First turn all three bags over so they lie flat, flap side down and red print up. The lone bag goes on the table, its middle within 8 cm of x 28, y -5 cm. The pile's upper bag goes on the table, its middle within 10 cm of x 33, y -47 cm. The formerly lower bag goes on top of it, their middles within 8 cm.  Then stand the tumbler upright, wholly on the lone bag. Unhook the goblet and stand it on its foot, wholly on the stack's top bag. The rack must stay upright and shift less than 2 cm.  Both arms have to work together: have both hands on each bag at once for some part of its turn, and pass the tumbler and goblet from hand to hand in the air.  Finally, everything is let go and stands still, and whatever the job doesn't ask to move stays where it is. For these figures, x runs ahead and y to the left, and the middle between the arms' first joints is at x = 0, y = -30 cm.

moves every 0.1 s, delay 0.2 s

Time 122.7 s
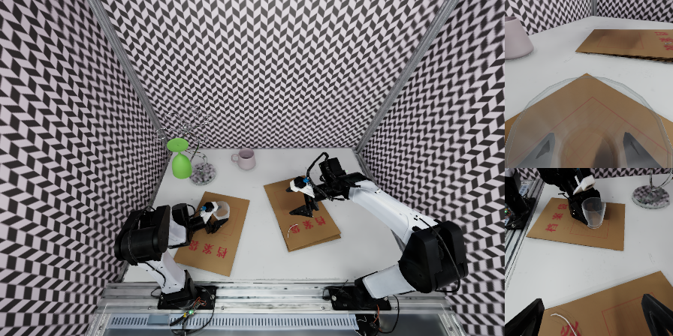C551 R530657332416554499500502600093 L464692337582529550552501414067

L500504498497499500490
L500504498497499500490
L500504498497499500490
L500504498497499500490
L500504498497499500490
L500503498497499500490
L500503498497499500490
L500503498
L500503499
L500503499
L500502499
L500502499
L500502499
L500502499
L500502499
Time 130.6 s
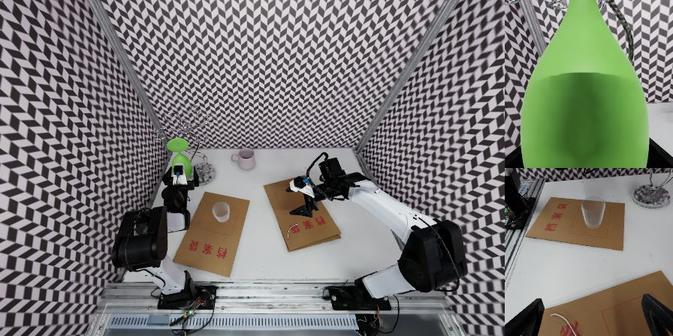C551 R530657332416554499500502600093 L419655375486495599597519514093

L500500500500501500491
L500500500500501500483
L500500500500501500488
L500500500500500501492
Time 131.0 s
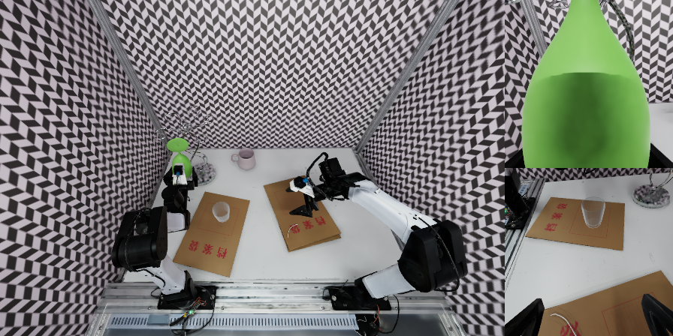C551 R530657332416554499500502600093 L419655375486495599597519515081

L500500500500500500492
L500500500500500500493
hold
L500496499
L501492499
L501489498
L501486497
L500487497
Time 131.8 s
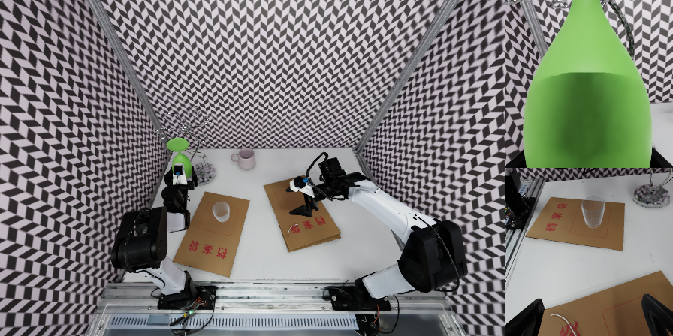C551 R530657332416554499500502600093 L419654375486495599597519515081

L499490496
L497493495
L496496494
L495498493
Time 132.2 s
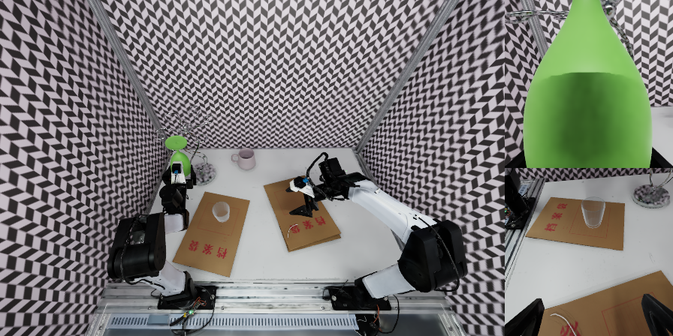C551 R530657332416554499500502600093 L419650374486494599597519515081

L493501492
L492503492
L493502492
L493502494
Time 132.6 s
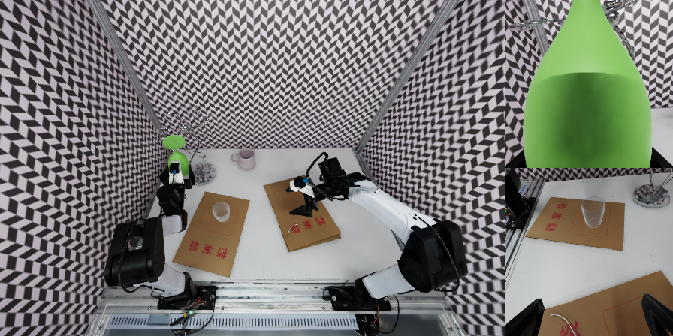C551 R530657332416554499500502600093 L417649372486493599597519515081

L493501495
L493502497
L492501497
L492500498
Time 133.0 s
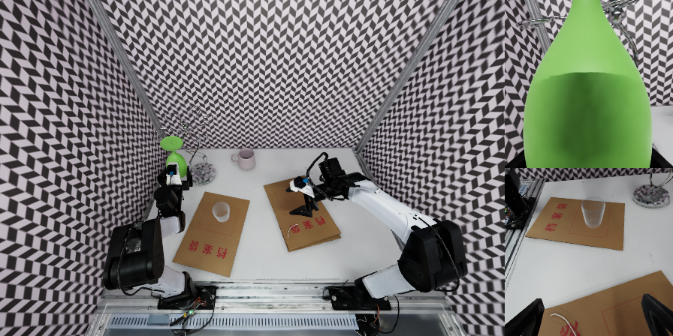C551 R530657332416554499500502600093 L416649371487494599597519514081

L492499499
L492499501
L492498502
L491498503
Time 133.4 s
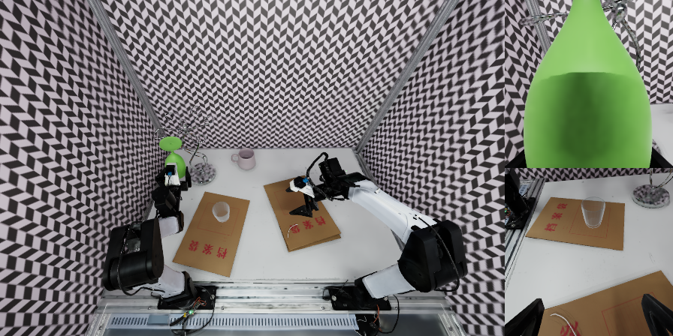C551 R530657332416554499500502600093 L414650371488495599597519513081

L490498505
L490498506
L491498508
L493499508
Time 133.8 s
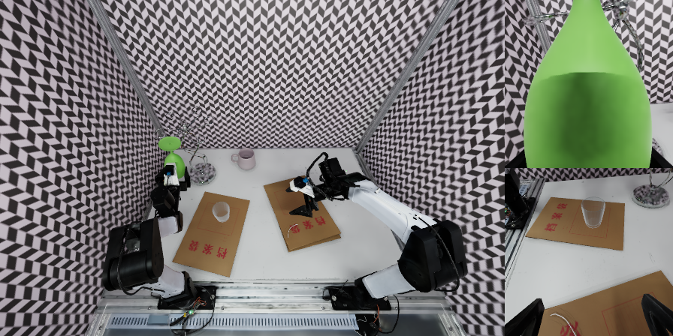C551 R530657332416554499500502600093 L413649371487495599597519513081

L494499509
L495500509
L495500510
L497500511499500500490
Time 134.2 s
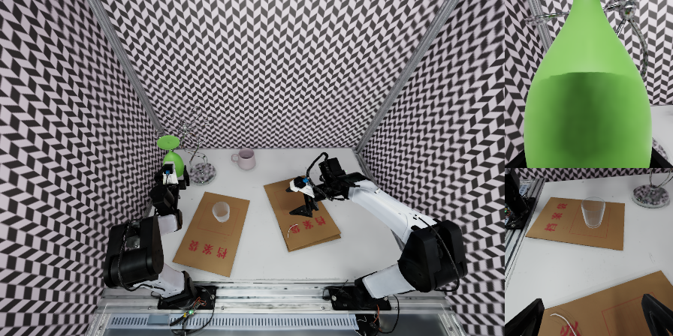C551 R530657332416554499500502600093 L412649373487495599597519514081

L498501512
L501502513498500499490
L503505514498500498490
L502507511497499498490
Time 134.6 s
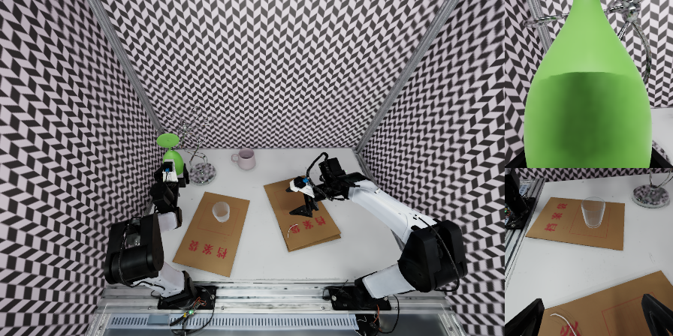C551 R530657332416554499500502600093 L411648375486494599597519515081

L503508509497500499490
L501506506
L500504505
L499504505
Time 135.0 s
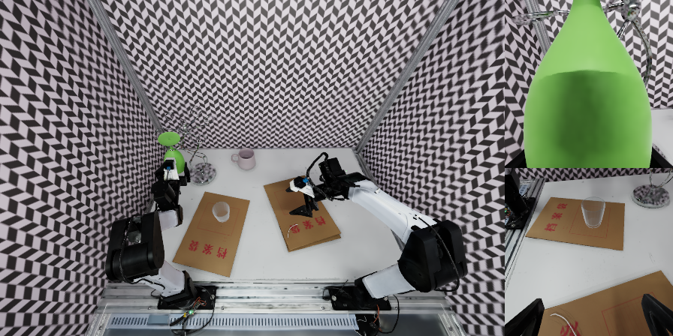C551 R530657332416554499500502600093 L413649376487495599597518514081

L499503505
L500503504
L500502503
hold
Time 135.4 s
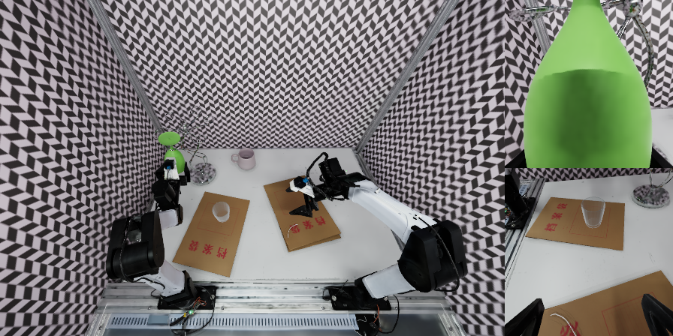C551 R530657332416554499500502600093 L412649377487496599597518514081

hold
hold
hold
L504500502499500498490
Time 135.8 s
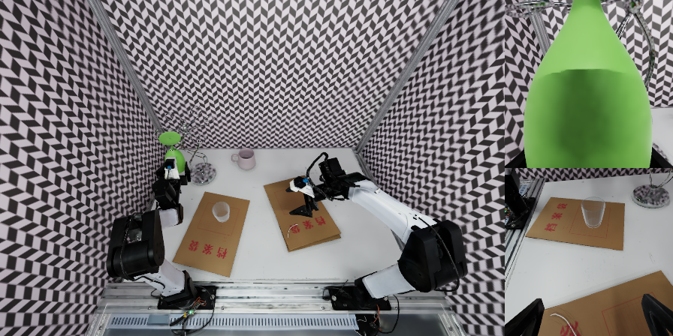C551 R530657332416554499500502600093 L412650378487497599597518514081

L508501505498500496490
L512501508497500494490
L512501508497500492490
L511502505497499491490
L511502503497498491490
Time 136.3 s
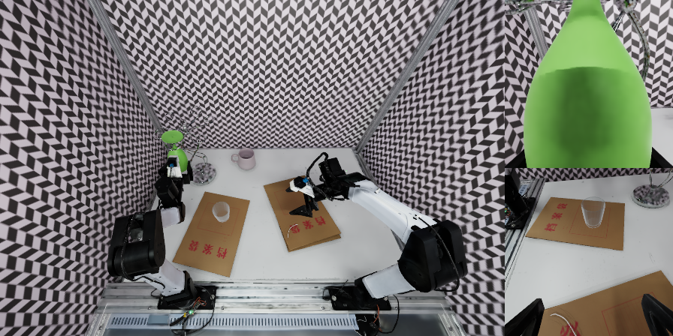C551 R530657332416554499500502600093 L416650380488499599598515512081

L512501502498498491490
L512498502499498491490
L511494501500498492490
L511493500501498492490
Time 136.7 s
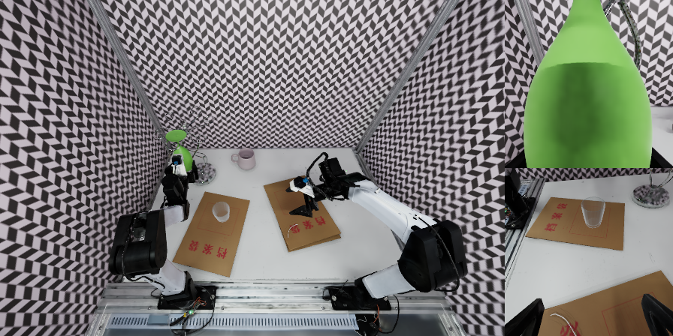C551 R530657332416554499500502600093 L421652382487505599599508512081

L512491500502498493490
L514489499503498493490
L514487499504498494490
L513487499505498495490
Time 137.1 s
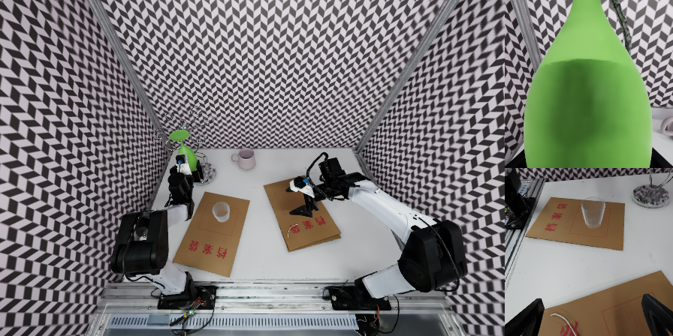C551 R530657332416554499500502600093 L426654382487507599599502513081

L512487498506498496490
L512486497506498497490
L511484494508498498490
L510483490509499499490
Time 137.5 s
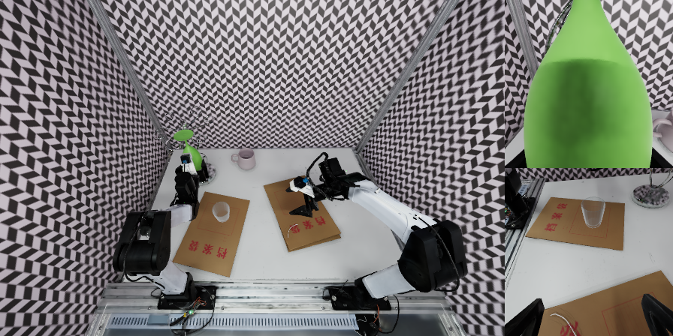C551 R530657332416554499500502600093 L432653383487506599599498514081

L504485490508499499490
L500489491506499499490
L498490493505499499490
L498491493504499499490
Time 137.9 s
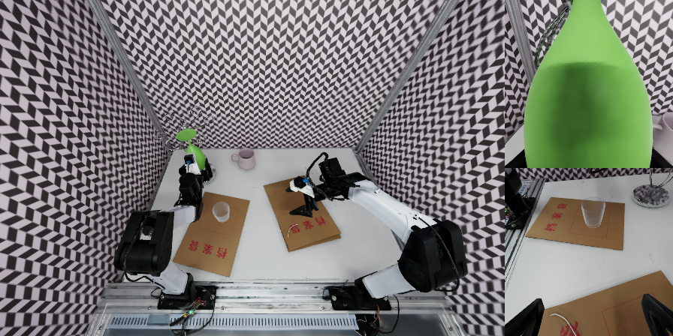C551 R530657332416554499500502600093 L434651382486503599599497514081

L499492493504499499490
L499493493503499499490
L500493494503500499490
L500492496503500499490
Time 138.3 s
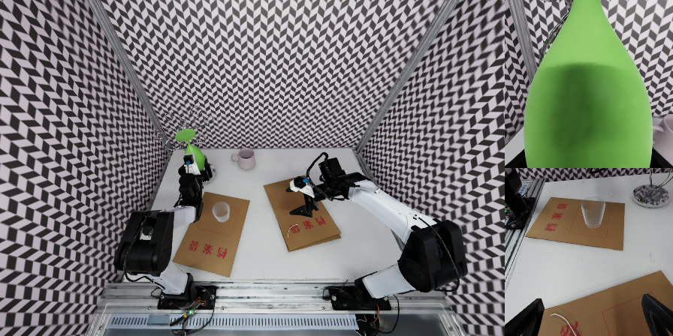C551 R530657332416554499500502600093 L434651381485501599599497515081

L500494498
L501498499
hold
L500502500
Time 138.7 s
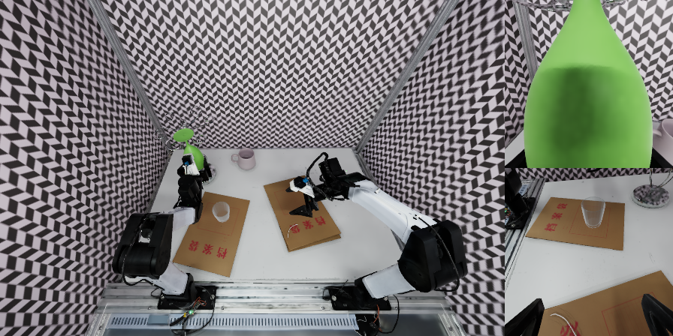C551 R530657332416554499500502600093 L433648380485498599599495515081

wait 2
L500500492
L500499483
L500498472
L500497468
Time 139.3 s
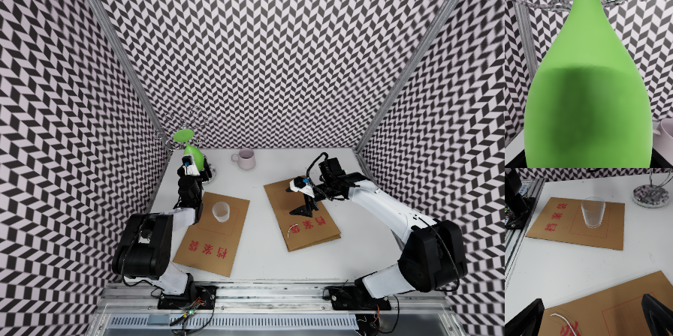C551 R530657332416554499500502600093 L434649378485498599599495515081

L502499461
L503503457498500499490
L510506454497503495490
L516507455497505492490
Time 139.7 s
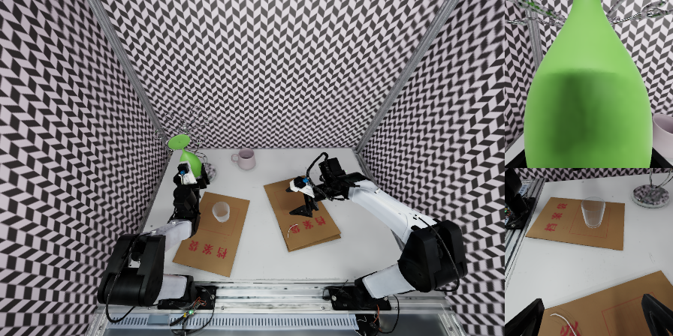C551 R530657332416554499500502600093 L434645365486495599599495514081

L535508470497516486490
L551510484497525481490
R500496506513497505500 L562514495494532478490
R500492513526495510500 L569516497492537476490
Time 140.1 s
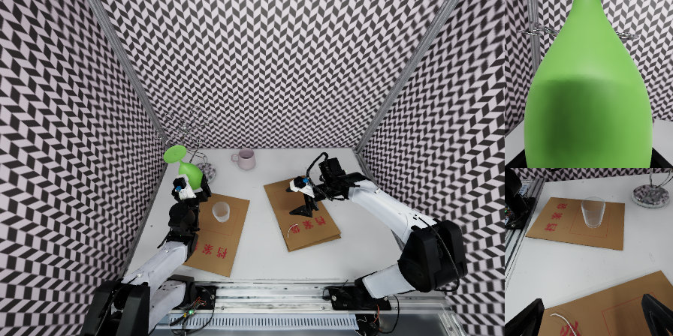C551 R530657333416554499500501600093 L445642352500492600598480498081

R499488518537492514500 L570513497490538475490
R499479521544490517500 L570511496488539474490
R497470523550488519500 L568505496485538473490
R496466523553487518500 L567497497484537471490
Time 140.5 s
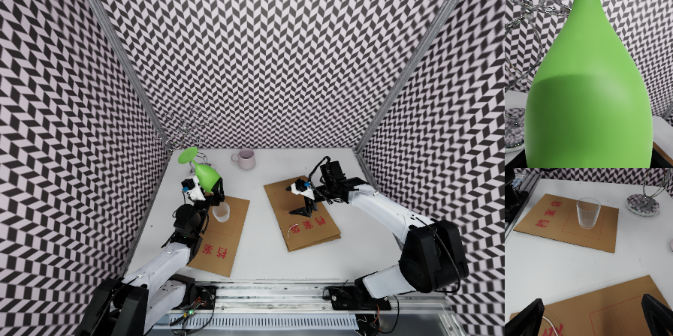C551 R531660337412547507497481598093 L462646350529496596587458472081

R497467521554487517500 L564493498482535471490
R497467520555487515500 L562497498478534472490
R498471520554487514500 L559499497475533474490
R498476520554487512500 L557498497473532475490
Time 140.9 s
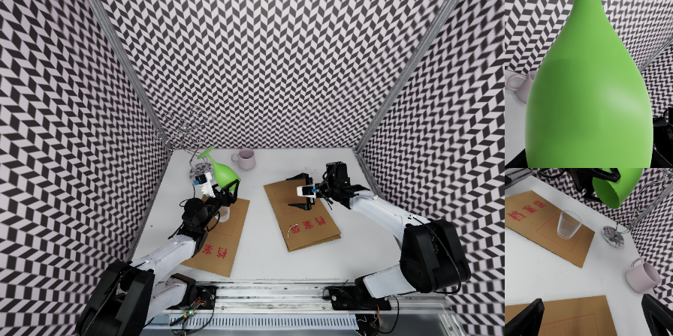C551 R530653344405528516495438578093 L480645350558498581558431457081

R499479518552488510500 L554499496471531477490
R499479515551489508500 L552501495468531479490
R500478513550490507500 L548503495467529482490
R500478512548491506500 L546504495467528484490
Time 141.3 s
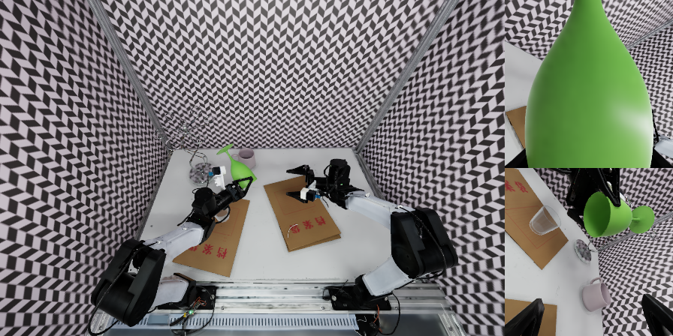C551 R530650351402511515496410543093 L496644349579498562526410464081

R501480509537493504500 L543505495468526486490
R501482504525496503500 L541506495468525488490
R502486500516498502500 L529506495477519492490
R501491500510499501500 L517505496485512496490
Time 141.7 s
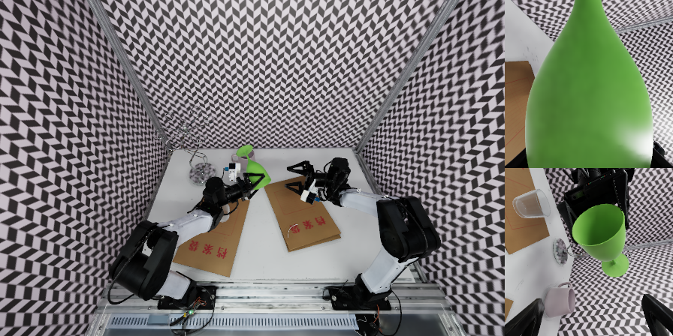C551 R529646355401502510499401511093 L509644349591499541504401489081

R501494501506499501500 L507505497492507499490
R502496501504500500500 L505503500496504500490
R502497502503500500500 L504503502497503500490
R501499502 L504503503498502501490
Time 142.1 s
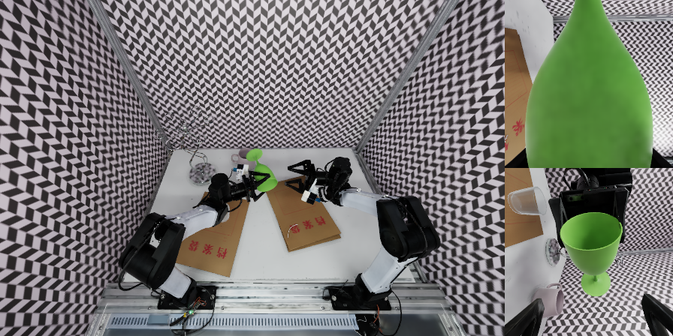C551 R529644354400501508499400504093 L513644347594500533499400500081

L503504503
L502504502
L501504501
L501502501
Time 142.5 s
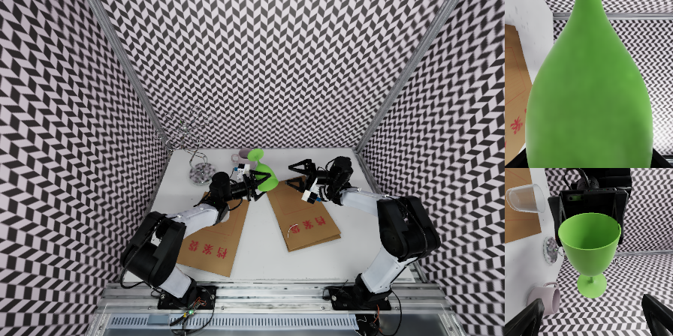C551 R530644354400501509499400502093 L513644347595500532500400502081

hold
hold
hold
hold
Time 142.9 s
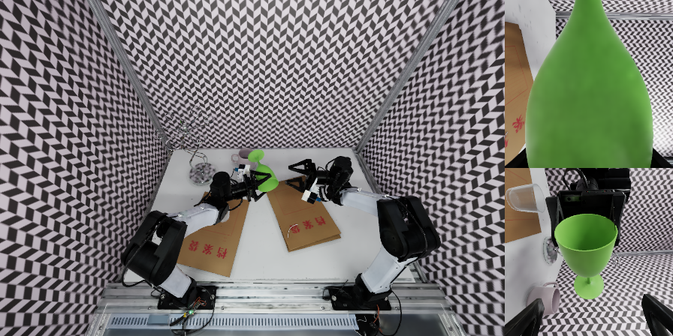C551 R530644355400501509499400501093 L514645348595501531500400503081

hold
R479501502
R458502504
R447502505
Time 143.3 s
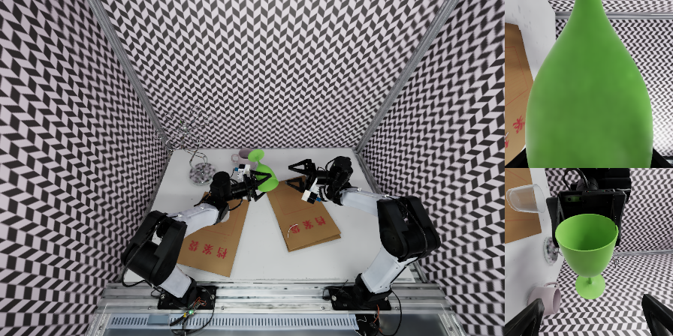C551 R528644355400501508499400502093 L514645348595501531500400502081

R444503505
R453503508499504500500
R458502511500505500500
R472501510500505500500
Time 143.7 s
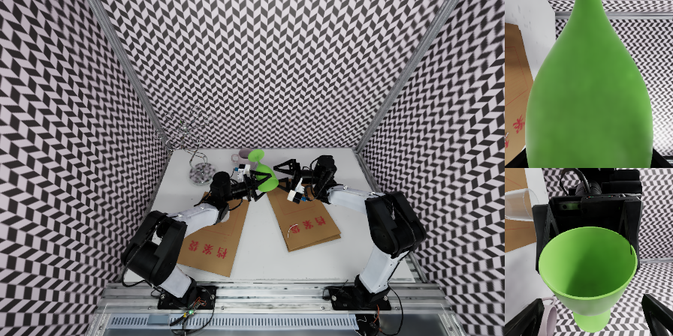C551 R510645355400501505499400502093 L514645348595501531500400502081

R485501507500505500500
R496501505500504500500
R499500504500503500500
R499500503
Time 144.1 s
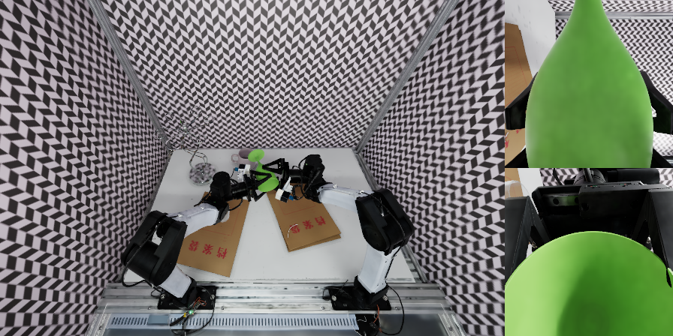C551 R505645356400501507499400502093 L514645348595501531500400502081

R499500502
hold
hold
hold
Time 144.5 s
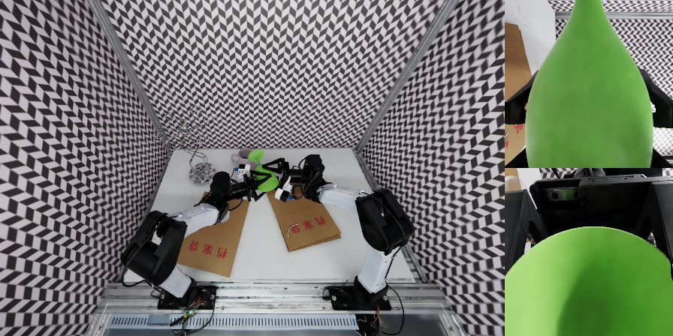C551 R505645357400502509499400503093 L514645348595501531500400502081

hold
hold
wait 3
R500500499500500500487
R500500500500500500487
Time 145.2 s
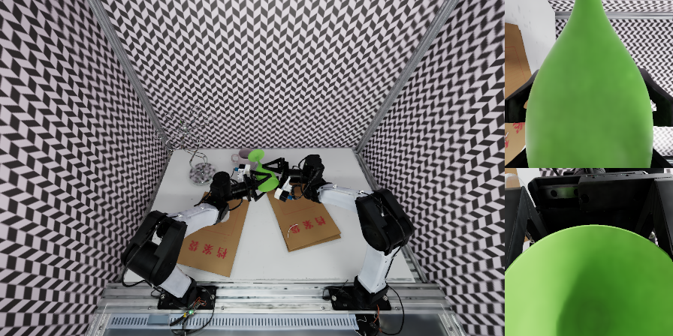C551 R505645357400502509499400503091 L514645348595501531500400502081

R500500500500500500480
R499500500500500500487
R499499499500500500492
R500500500500500500493
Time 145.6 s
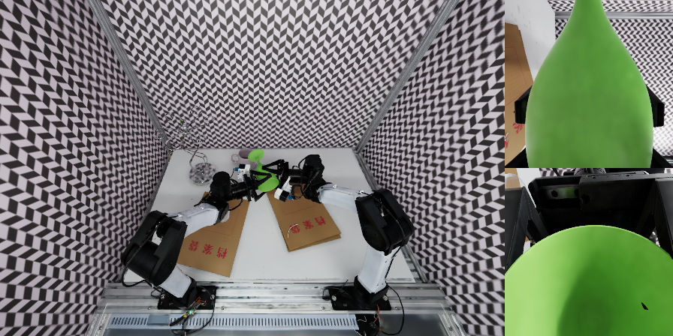C551 R505645357400502509499400502076 L514645348595501531500400502081

R499500500500500500493
R499500500
R500499500 L499500499500500500515
R499499500 L499500499500500500515
R500500500 L482500494500500500511
R500499500 L465501488
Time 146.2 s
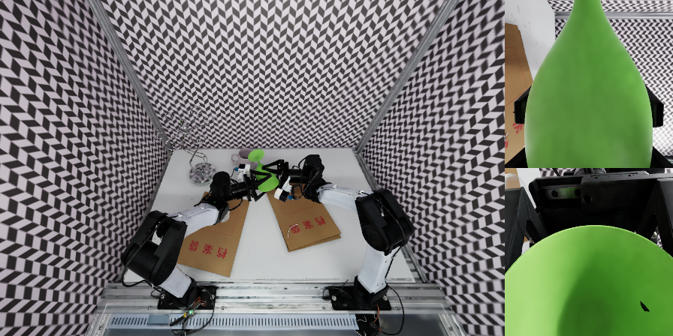C551 R505645357400502509499400503076 L514645348595500531500400501093

R518500499498502501490 L449502482
R535501498495504503490 L442502478
R542503497485510507490 L445503475
R543495497478517512490 L448506472498504500500
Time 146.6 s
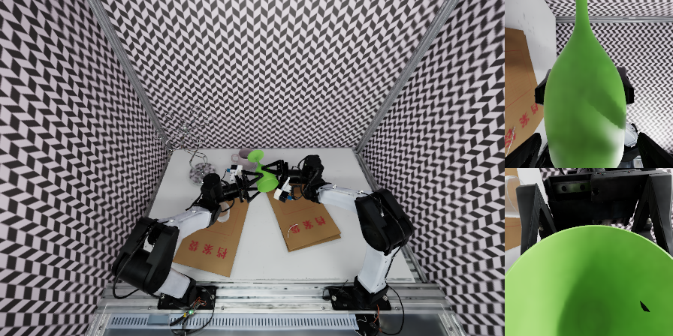C551 R506648356400502510498400506076 L501643346594500534500400500093

R536484495475521516490 L466507477497505500500
R532477496474524519490 L484507482497505500500
R532477499472526520490 L497507487497505500500
R535481502471527520490 L500508489496504500500
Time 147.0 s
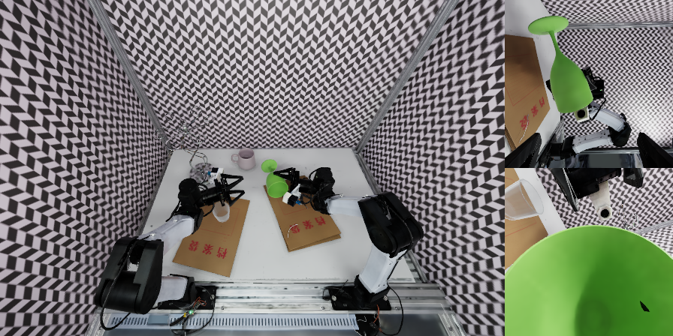C551 R518654355404501528509407535076 L488642342594499535499400498093

R536485504469528520490 L499508491496502500500
R536487504468528520490 L499508492495502500500
R537490504467529520490 L498507494496501500500
R536496503466529520490 L499503496
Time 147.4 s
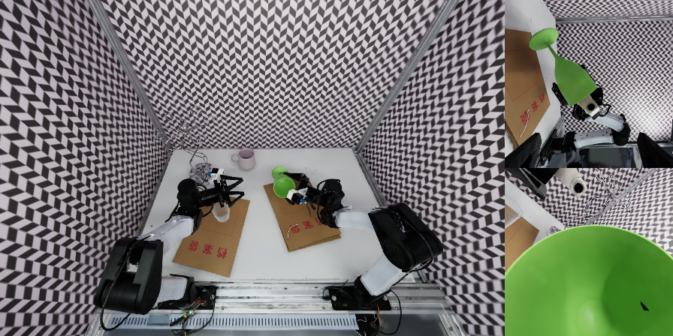C551 R527654354415501552534425556076 L488643340595499532499400499093

R535502501464528519490 L499502498
R535507500463528519490 L499502500
R536510500462528519490 L499502501
R536513498461528518490 L499502501
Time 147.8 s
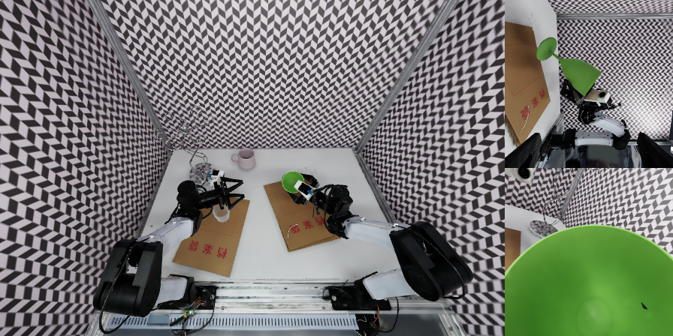C551 R537653354431509572561453564076 L488644339595499530499400500093

R534519497463526517490 L499502501
R530521497466524515490 L499501501
R522520499475518512490
R516519499483514510490
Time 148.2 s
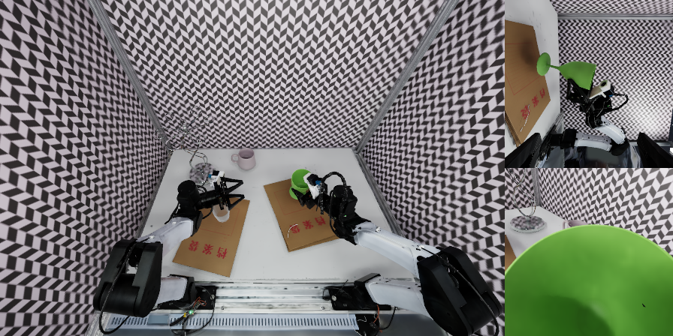C551 R546658353449529581581485556076 L488644339595500530499400502093

R510516499492509508490
R506516501497505506490
R504517500500503504490
R503512501502502503490
